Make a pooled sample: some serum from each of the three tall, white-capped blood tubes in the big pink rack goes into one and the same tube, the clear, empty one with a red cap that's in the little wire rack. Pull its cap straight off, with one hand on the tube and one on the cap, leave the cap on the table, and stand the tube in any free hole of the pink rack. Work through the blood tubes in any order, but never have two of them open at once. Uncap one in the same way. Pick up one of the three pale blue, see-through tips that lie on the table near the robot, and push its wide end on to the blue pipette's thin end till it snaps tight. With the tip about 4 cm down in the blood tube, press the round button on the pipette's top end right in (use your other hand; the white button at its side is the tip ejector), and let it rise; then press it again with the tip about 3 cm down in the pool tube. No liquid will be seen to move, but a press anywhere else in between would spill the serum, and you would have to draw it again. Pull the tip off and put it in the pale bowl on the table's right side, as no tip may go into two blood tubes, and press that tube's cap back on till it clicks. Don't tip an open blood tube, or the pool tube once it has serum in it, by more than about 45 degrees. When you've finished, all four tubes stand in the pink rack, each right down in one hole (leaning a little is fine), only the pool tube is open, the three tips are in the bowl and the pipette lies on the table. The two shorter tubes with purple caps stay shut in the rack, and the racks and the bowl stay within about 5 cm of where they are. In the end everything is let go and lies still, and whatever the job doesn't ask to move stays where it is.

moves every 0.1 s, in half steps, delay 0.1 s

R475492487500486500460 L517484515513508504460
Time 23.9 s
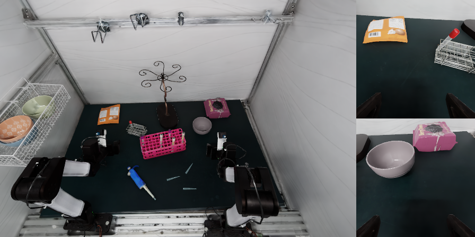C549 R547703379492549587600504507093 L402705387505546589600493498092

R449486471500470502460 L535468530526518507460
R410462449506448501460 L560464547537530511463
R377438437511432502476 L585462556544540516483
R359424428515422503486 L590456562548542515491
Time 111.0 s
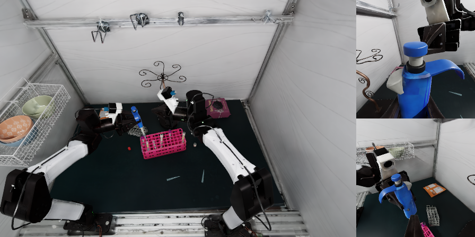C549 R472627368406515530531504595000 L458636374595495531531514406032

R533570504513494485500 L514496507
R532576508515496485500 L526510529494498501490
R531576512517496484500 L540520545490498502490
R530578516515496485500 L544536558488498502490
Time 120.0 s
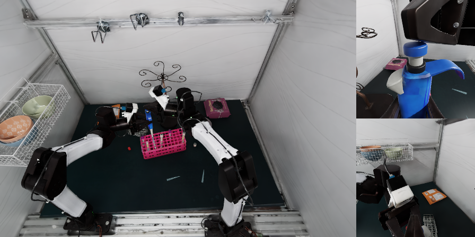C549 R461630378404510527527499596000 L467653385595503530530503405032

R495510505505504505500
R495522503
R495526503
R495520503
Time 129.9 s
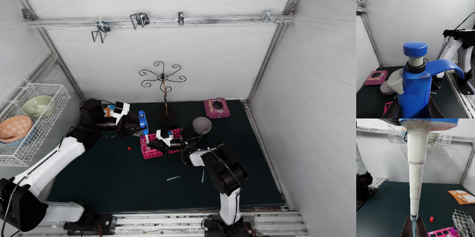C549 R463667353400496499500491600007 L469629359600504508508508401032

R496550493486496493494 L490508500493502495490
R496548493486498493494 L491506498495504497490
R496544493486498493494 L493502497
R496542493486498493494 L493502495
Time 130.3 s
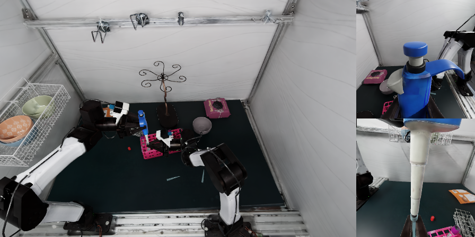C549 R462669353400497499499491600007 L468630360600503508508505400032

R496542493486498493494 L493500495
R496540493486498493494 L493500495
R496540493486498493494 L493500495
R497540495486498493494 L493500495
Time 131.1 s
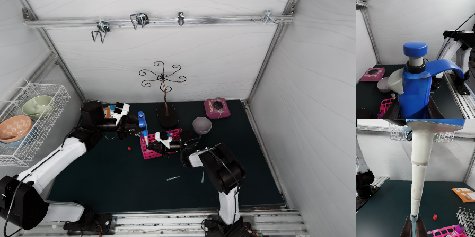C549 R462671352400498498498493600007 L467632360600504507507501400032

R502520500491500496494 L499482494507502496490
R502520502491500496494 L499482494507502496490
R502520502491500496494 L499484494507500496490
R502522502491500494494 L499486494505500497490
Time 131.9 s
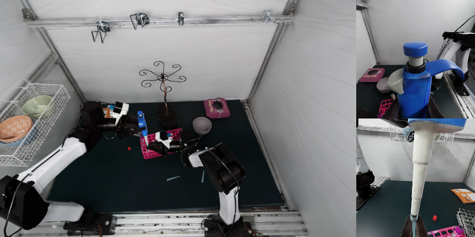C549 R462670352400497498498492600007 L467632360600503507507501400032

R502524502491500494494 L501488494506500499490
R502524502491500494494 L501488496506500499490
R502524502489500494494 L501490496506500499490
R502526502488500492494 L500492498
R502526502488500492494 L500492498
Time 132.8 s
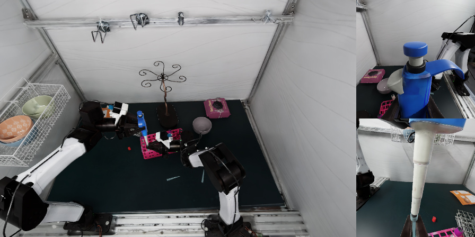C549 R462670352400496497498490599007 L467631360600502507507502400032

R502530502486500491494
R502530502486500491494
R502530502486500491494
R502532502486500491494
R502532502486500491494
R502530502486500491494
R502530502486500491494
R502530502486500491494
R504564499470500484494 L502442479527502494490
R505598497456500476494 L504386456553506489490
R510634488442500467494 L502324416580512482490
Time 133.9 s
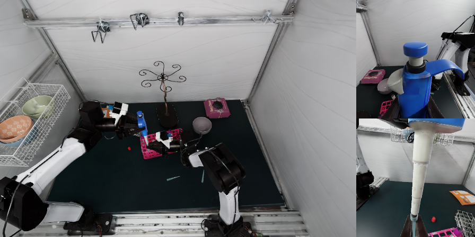C549 R462669352400496498499489599007 L467631359600503507506504400032

R514674479424498458494 L498266376605518475490
R520718465404496448494 L485224325629528462490
R525766454383496438494 L472190281649538452490
R524712456406496449494 L467280317611530463490
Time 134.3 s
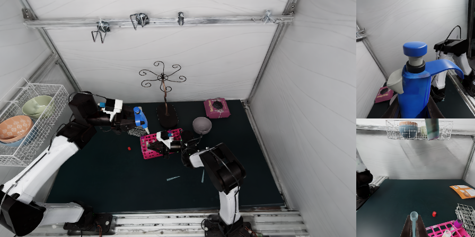C549 R463672353400498500500495600007 L470613353600498503503528404032

R506538489473498485494 L496472438528518496490
R485426526523500512494 L553654634429496533490
R476390535543500522494 L590752766364480552490
R474352542562500533494 L580796788336472557490
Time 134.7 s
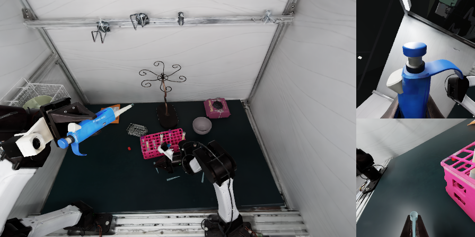C549 R467703346403522492503542591007 L459571315595478477509587451032

R469318547577500540494 L553802756333470552490
R468308545580500543494 L530776692347474543490
R473314538578500542494 L515740636368480535490
R479342529566500536494 L511700596389486528490
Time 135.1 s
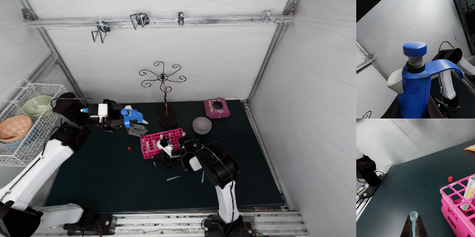C549 R464692349401514495499525597007 L466604348599489498503548412032

R486364521557502529494 L509676578403488524490
R489382516548502525494 L508648560418490520490
R491392514541502522494 L506630550430492518490
R491400514539502521494 L507618544438492518490
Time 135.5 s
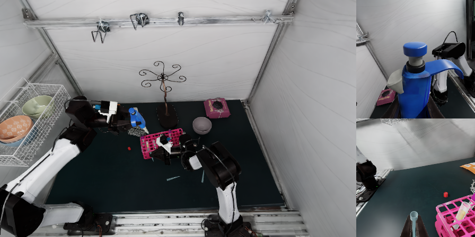C549 R463686351400508496498514599007 L467614354600492502504530405032

R491404514536502519494 L507618544440492518490
R490406512534502518494 L507620544440494518490
R490408512534502518494 L507620544440494518490
R492416512532502516494 L506610538444494517490
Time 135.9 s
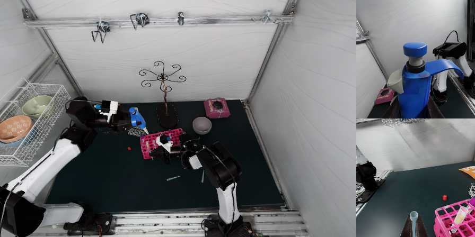C549 R463682351400506497497510599007 L467617356600493503505526403032

R495442507523502512494 L505582524454496515490
R499476504511502506494 L501548506469498510490
L499526496481500508490
R498506502 L499518494487502505490
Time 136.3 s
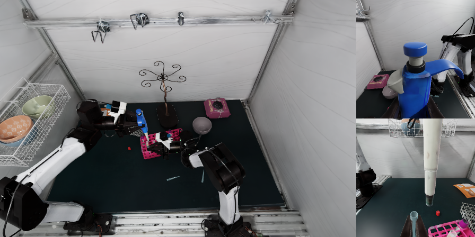C549 R462673352400500497497497600007 L467628360600499508508509401032

R500508502 L499514494491502504490
R500508500 L499508494495502503490
R500508500 L499504494
R500508500 L499500496
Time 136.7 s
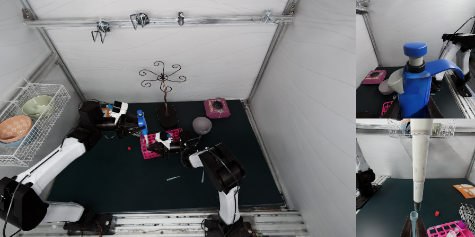C549 R462673352400500497497496600007 L467630360600502508508503400032

R500508500 L499494496
R500508500 L499492496
R500508500 L499492496
R500508500 L499492496
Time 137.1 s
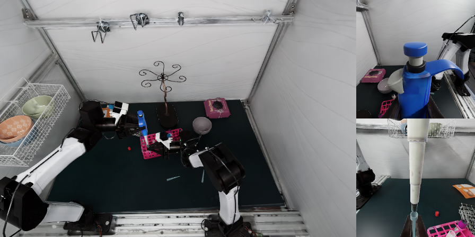C549 R462673352400500498498496600007 L467631360600503508508502400032

R500508500 L499492496
R500508500 L502492498
R500508500 L500492498
R500508500 L500492498
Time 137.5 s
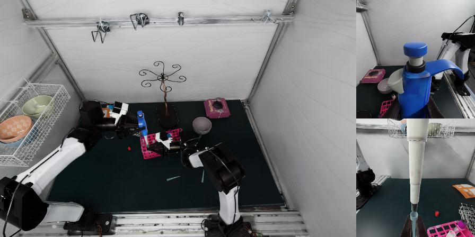C549 R462673352400500498498496600007 L467631360600503507507503400032

R525514505495504493494 L500492498
R551520510493510487494 L500494500
R596520520492520481494 L501498504500498500490
R630502529496528480494 L500500508496494501490
R649486531500532480494 L495518507483482505490
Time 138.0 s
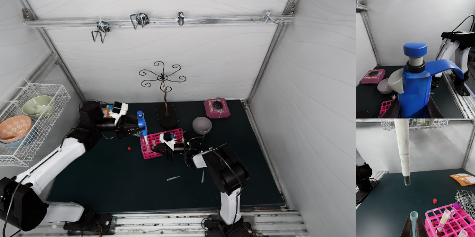C549 R470678355400507505505502600007 L467631360600503507507503400032

R650488525500530480494 L489536504469468510490
R647502520495530476494 L481560498452454516490
R646512518491530475494 L478586492439444520490
R636518528485534475494 L476602495429438524490
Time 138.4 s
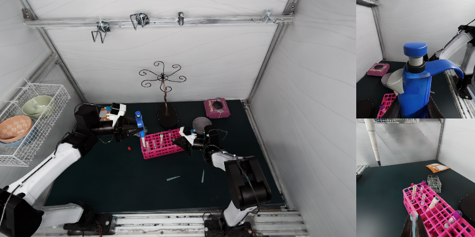C549 R494675363405517527527499596007 L464632358598507520520495402032

R624516540480538473494 L475612497426434527490
R600510564478544470494 L471616500424430527490
R589510578473550467494 L467620498422428528490
R574514593468556464494 L462622495422428528490
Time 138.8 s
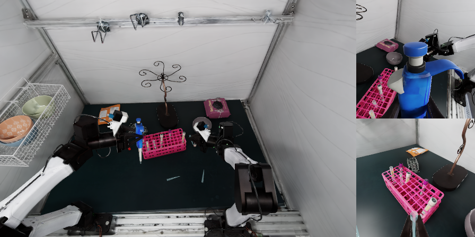C549 R512678372417533545548503588007 L461643354588526541547471417032

R568528605460560461494 L458622494424426527490
R565542609454566462494 L455620491426426529490
R562546606450568463494 L454618487428426529490
R558538605454566464494 L454610487430426528490
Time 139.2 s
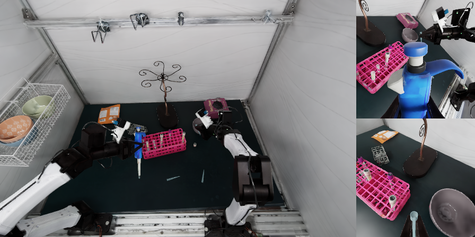C549 R520681391440555558571503570007 L457656350569551551572455447032

R558526609460566465494 L454602487432426528490
R547532595470556471494 L456594486434426527490
R538540576475546478494 L458588482436428529490
R527562542481530487494 L457586478436428529490
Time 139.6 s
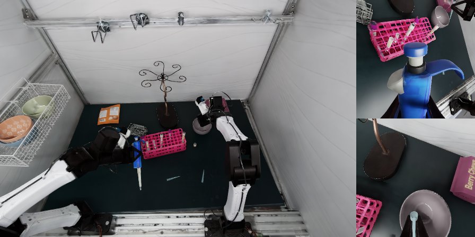C549 R525685411468573561588499548007 L453670345546575547588454486032

R517574525489520494494 L456586476436428529490
R509576513493512497494 L456588472437430531490
R501576514498506500494 L455586468437432531490
R495566517 L459584467439434533490
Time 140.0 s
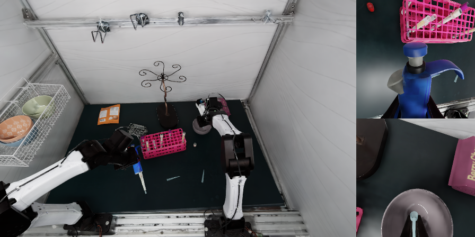C549 R528697415478579557592497539007 L450681342525592532590466527032

R495556515 L459582467441436530490
R495528515 L466586472448444527490
R495508513505502503494 L469592478454450524490
R495494513507502503494 L471606479465464521490
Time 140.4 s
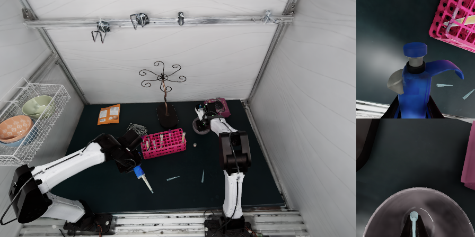C549 R528706415479581555592497539007 L448690340511598514583483554032

R496494511505502503494 L473620477473476520490
R496494511505502503494 L473618475481486516490
R498496511 L475608478487490515490
R498496509 L479584486492492512490
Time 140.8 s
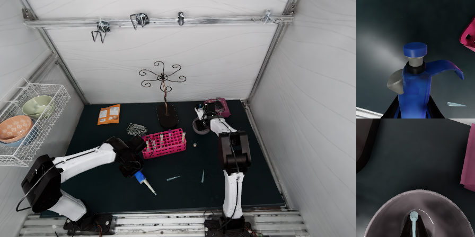C549 R527706416479580557592497538007 L446706338504600501575496566032

R497498507 L479570486492494512490
R499498504 L476550484492496512490
L474538483491496514490
L471530479491496514490
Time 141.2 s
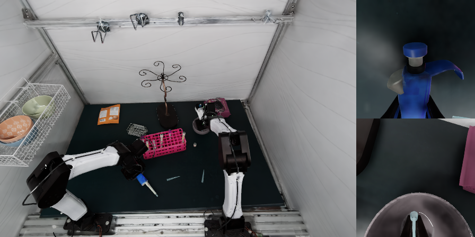C549 R527706417479579558593497538007 L447713338505600502575495566032

L471528477489496516490
L469528476489496516490
L468528474487496517490
L469524476489496516490
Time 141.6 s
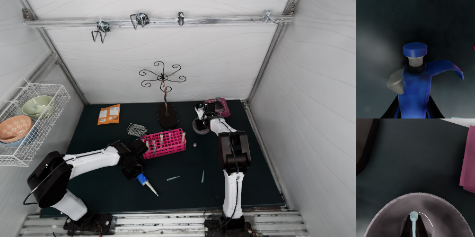C549 R527706417479579558593497538007 L447714338505600502574495567032

L474516483493498514490
L482506489496498509490
L489502494
L495500497
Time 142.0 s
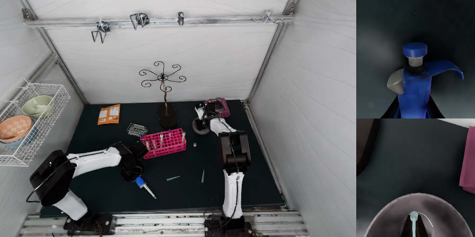C549 R527706417479579558593497538007 L444716336500600498574501568032

hold
hold
hold
hold
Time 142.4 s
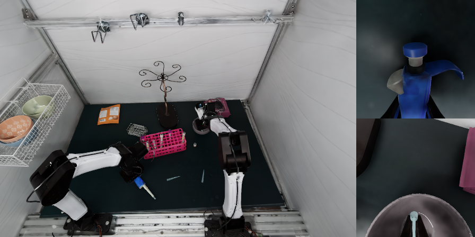C549 R527706417478579558593498538007 L443716335498600498573503568032

hold
R500500498500498500516 L502500500500500500534
R500500498500500500516 L502500500500500498534
R500500498500500500513 L502500500500500498529
hold
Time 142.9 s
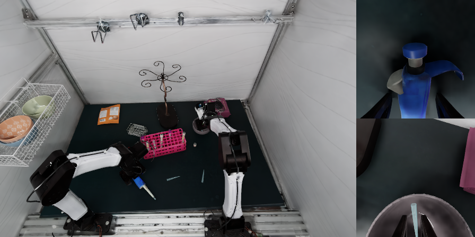C549 R527706417478579558592498538021 L443717335498600498573503568064

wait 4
R501504496 L497500496498500500500
R501504494496500501500 L495500493496500503500
R504486487 L492474491
R506466478 L490448490
R506420480502498502500 L496412501502502502500
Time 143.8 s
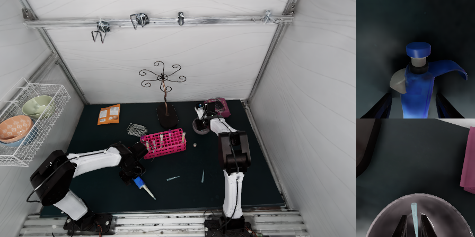C549 R527706417478579557592498538021 L442716334497600496573505568064

R507372486513496504500 L505382513508504498500
R496352468531488510513 L507386523520516498461
R488354449548482517513 L498404523529526500461
R481402406558474525507 L490434522542542506479
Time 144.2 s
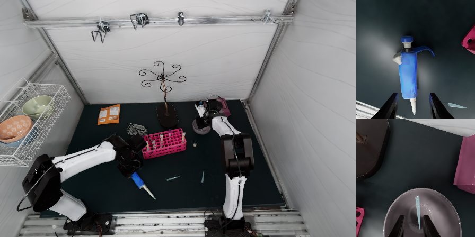C549 R526695412474576560591499541030 L445701338500600502575498567036

R472446383563466530500 L491448528552554506500
R471476384565466530500 L495456536562562506500
R469474396571466529500 L498462543568564505500
R478488429566472522500 L506460552572566504500
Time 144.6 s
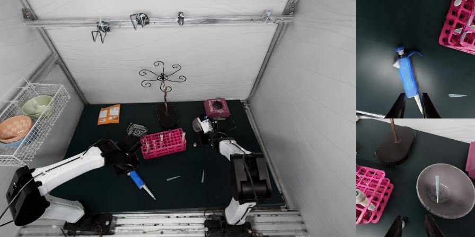C549 R524695389457559568586503552034 L442694340502597523588487546026

R489506453556480515500 L513454556576566501500
R500520480543488510500 L516448560578566501500
R506542489527492505500 L520444559579568498500
R509536494519496502500 L522440559581568498500
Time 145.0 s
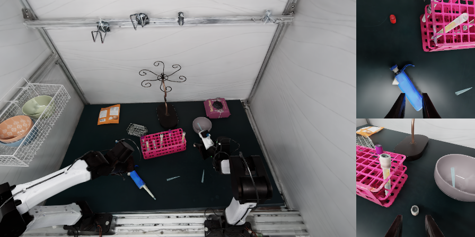C549 R522702379447544572581501559034 L440693344511589545597480516026

R509524496516498501500 L522436561581568496500
R506502499514498499500 L526430558583568496500
R504492499512498500500 L531424555584570493500
R504488499510498500500 L531420551584570493500
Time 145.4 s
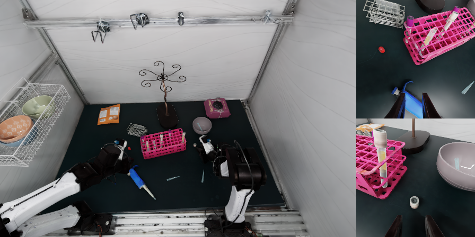C549 R523710378445540573580500560034 L439690350530570565595482476026

R504494497506498499500 L528416549584566493500
R505498495 L533422551576558493500
R505502493 L536428548570550494500
R503502493 L549446549558540493500
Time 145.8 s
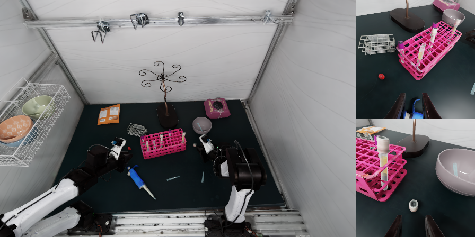C549 R523708378445538574580498560034 L439687358547551572586491450026

R501500496 L555460550545530493500
L559472551535520493500
L558476554531514492500
L555472550529510490500
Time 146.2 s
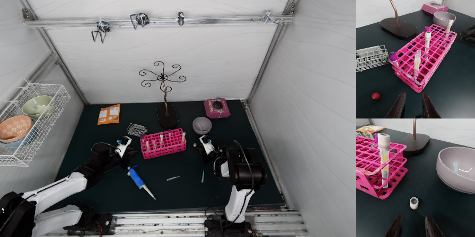C549 R524709377445538574580498561034 L444692364555546570580497439026

L551464549527508491500
L541444541528506488500
L529432535530504488500
L522432528528502488500
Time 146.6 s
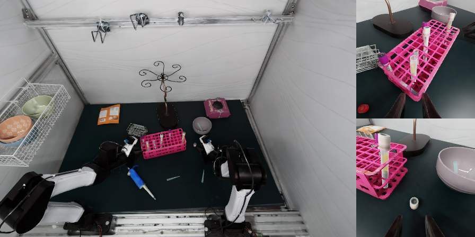C549 R524709377445538574579498561034 L448696367557546568578497437026

L519442523525502491500
L518446521523502491500
L518448519521502492500
L516454517519502492500
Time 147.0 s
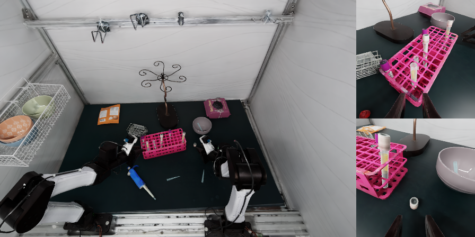C549 R524709377445538574579498561034 L449693369558542570577498437026

L509466513515502495500
L504480507510500498500
L502492502
hold
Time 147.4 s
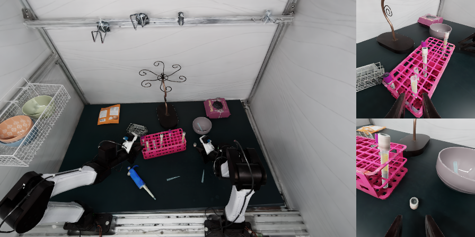C549 R524709377445538574579498561034 L451689371559535572577501436026

hold
hold
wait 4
R492510512500502500500 L506514511496500499500
R484518524 L515526522
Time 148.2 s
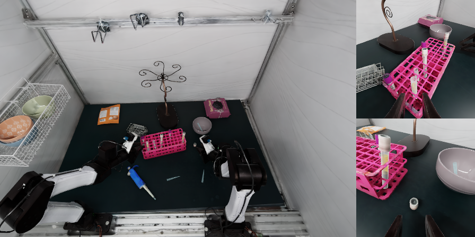C549 R524709377445538574579497561034 L451688371559535573577501436026

R476526533 L522538530494500499500
R471532540 L526544529493502497500
R471528538 L526532527495500497500
R477522537 L524522526
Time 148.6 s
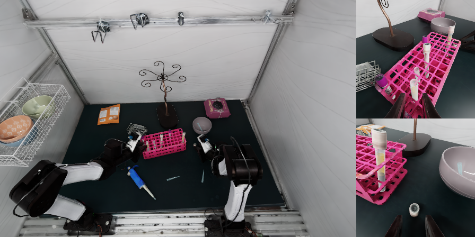C549 R521711381444538574579497561034 L454695375559539571577500436026

R485516527 L517510515
R491512518 L508504509
R494512511 L503502504
R496512509 L500504502
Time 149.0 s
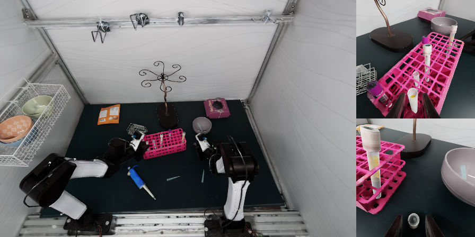C549 R519712383445538575580497560034 L456696377559538571577500436026

R494512509 L500506500
R494512509 L500508500
R495512507 L500508500
R497506505 L500508498
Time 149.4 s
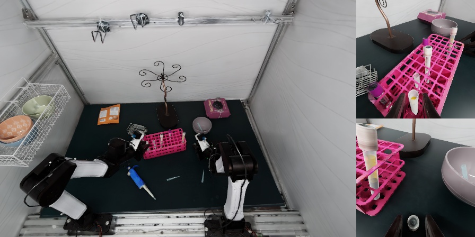C549 R519713384445538575580497560034 L457696378560537571577499436026

L500506498
hold
hold
L500504498
